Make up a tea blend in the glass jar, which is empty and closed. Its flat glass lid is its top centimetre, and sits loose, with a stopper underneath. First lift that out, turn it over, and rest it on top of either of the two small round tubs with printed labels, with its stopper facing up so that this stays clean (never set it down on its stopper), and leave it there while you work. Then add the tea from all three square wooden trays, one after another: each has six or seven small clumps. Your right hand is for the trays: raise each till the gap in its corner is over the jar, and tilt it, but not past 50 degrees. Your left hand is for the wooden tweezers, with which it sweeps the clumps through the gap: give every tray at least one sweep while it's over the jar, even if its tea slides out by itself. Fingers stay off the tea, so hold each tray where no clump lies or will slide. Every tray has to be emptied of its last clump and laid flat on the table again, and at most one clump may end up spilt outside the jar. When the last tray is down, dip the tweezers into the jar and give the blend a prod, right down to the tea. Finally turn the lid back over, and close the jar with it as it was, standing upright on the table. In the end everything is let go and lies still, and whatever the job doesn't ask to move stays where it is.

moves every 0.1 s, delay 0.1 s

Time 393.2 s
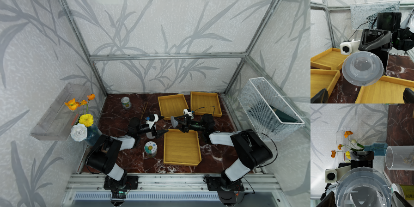C550 R524673359403500523501600501073 L513671356597498524524502403092

L520509509497498501500
L513511508497498502500
L510511508497498502500
L509511508497498502500
L510512507497499502500
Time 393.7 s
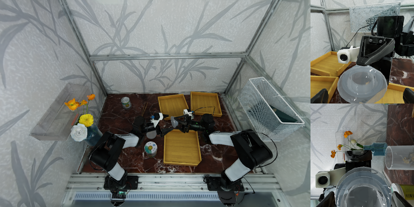C550 R524674359403501523501600500073 L519670358597497524524503403092

L510513505496499502500
L508513505496499502500
L508512505497499502500
L508512506497499502500
L506512505497499503500
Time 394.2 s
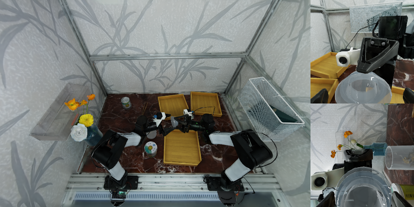C550 R524674359403501523501600500073 L523670359597497524524502403092

L504513504497499503500
L502513503497499503500
L501513502496499503500
L501513502496500502500
L501513502496500502500
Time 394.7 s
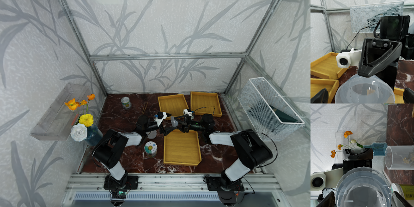C550 R524674359403501523501600500073 L524670360597497525525502403092

L501512502497500502500
L501508501
L500503500
hold
hold
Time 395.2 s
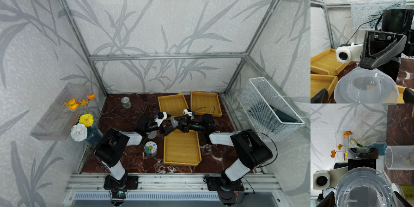C550 R524674359403501523501600500073 L524673360597500525525500403092

hold
L500501500500500500495
L500501500500500500495
L500500500500500500490
L500500500500500500490
L500500500500500500490
L500500500500500500490
